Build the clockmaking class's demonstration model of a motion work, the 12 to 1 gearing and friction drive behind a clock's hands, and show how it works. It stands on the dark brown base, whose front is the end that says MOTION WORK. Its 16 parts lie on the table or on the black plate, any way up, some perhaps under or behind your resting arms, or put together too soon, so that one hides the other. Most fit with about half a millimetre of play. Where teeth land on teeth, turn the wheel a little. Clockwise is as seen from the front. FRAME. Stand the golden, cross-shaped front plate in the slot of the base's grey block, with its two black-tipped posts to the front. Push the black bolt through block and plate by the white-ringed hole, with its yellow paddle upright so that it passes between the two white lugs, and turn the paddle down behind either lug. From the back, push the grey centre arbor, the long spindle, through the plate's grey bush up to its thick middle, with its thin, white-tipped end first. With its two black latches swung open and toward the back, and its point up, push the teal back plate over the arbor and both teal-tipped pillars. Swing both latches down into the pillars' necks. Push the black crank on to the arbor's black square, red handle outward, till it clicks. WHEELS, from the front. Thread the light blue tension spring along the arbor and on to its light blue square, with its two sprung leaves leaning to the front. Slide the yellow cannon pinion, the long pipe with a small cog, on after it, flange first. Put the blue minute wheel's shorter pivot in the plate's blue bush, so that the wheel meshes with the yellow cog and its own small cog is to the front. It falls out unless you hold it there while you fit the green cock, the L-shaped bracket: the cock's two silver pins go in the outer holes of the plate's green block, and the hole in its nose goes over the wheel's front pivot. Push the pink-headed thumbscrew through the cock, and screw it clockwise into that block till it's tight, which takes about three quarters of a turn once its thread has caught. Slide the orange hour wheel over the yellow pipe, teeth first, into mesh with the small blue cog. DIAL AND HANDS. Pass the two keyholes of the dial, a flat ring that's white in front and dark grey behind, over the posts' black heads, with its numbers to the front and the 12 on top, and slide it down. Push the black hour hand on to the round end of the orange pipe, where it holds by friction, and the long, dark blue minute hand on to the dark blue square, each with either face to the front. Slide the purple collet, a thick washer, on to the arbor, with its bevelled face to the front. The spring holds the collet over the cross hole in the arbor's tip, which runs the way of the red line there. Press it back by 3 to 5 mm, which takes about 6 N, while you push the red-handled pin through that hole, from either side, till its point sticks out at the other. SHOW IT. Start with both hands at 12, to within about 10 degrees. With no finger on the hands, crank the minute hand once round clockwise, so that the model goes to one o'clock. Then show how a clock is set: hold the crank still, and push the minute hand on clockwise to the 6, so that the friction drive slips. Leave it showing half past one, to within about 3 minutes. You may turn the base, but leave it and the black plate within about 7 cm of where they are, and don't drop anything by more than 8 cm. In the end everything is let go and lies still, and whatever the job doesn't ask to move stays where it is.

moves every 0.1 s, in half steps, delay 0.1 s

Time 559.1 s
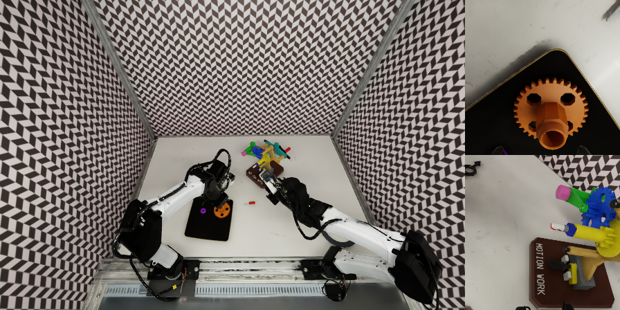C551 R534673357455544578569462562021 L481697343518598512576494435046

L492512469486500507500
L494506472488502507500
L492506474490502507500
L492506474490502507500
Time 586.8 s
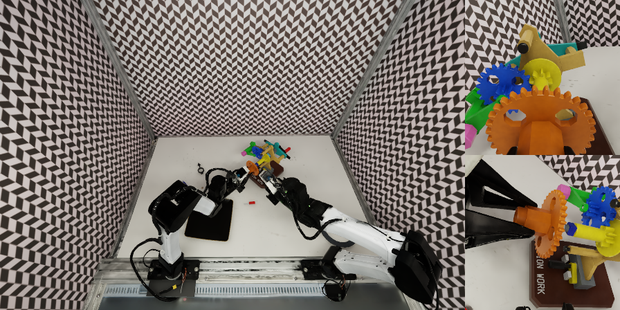C551 R534673357455544578569462562021 L516682375575502566564526428029

L504504506
L504502506500500502490
L506502506
L506502504
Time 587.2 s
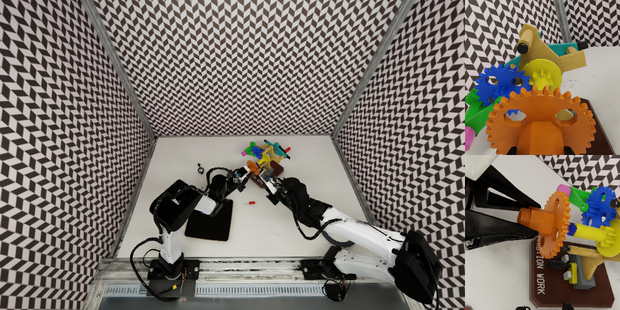C551 R534673357455544578569462562021 L517682376575502566564526428029

L506502504
L504502504
L502502504
hold
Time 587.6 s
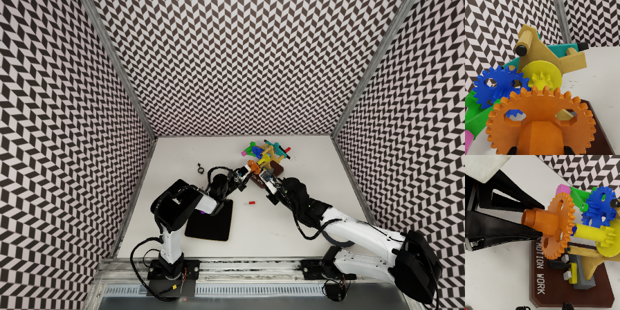C551 R534673357455544578569462562021 L518682377575502566564526427029

hold
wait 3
L502500502
L502500504
L504500504
